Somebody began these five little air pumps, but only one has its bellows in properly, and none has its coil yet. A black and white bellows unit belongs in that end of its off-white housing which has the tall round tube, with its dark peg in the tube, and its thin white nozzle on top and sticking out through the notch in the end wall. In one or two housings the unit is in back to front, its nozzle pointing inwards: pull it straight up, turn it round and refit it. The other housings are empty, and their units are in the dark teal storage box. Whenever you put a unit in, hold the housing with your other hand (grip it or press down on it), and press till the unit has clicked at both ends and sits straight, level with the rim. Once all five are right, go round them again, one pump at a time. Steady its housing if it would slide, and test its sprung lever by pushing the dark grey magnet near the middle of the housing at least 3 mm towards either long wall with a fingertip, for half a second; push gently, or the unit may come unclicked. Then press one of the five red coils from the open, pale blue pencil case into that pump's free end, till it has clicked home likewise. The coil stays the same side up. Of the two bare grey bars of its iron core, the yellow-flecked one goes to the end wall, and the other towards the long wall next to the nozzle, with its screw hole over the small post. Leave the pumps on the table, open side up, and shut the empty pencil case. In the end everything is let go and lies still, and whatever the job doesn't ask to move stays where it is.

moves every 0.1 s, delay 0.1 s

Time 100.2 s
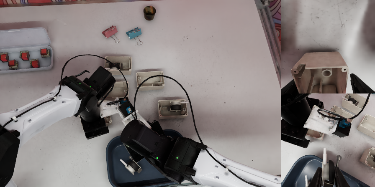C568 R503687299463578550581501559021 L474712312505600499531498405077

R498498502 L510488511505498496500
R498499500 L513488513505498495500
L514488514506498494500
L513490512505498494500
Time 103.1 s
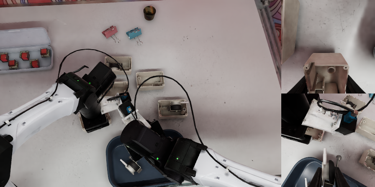C568 R503686299462577552581501558021 L476706314507600503534500406056

L494476501499472502500
L490485500498455502500
L488494502498442503500
L486501504498432503500
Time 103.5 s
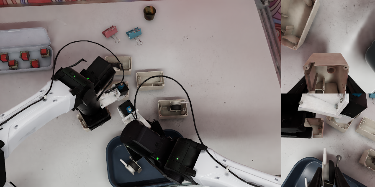C568 R503686299462577552581501558021 L476700314507600504558499419056

L485506505499427503500
L483509504500424503500
L480513504500422503500
L480513504501424503500
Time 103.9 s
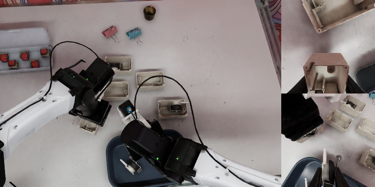C568 R503686299462577552581501558021 L473701314504600504593498463056

L482512506503426502500
L485513507504438502500
L486514506504448502500
L488514505503465503500
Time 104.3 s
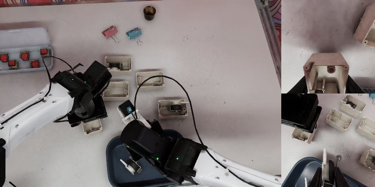C568 R503686299462577552581501558021 L469704314499600504595499531056

L490514504502478503500
L491512503501488504500
L491511502500493504500
L491509502500496505500
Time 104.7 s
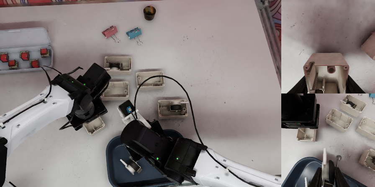C568 R503686299462577552581501558021 L468707315499600506584497555056

L491509502499497505500
L491508501499498505500
L491508501499498505500
L491508501499498505500
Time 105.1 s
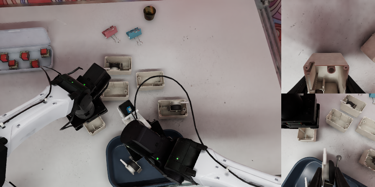C568 R503686299462577552581501558021 L468707315499600507582496557056

L491508500499498505500
L493507500499499504500
L496504499
hold
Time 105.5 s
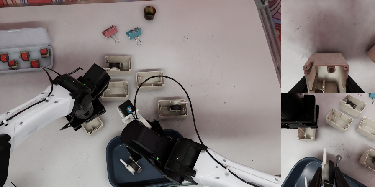C568 R503686299462577552581501558021 L467709315496600506582500558056

hold
hold
hold
L501499498499500499523
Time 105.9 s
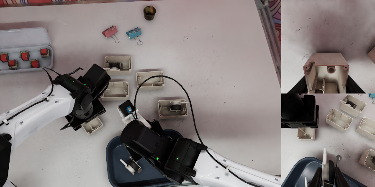C568 R503686299462577552581501558021 L466709315495600507582500558056

L502499498498501498523
L503497498493501495515
L505495498489502491500
L505493501481503484500
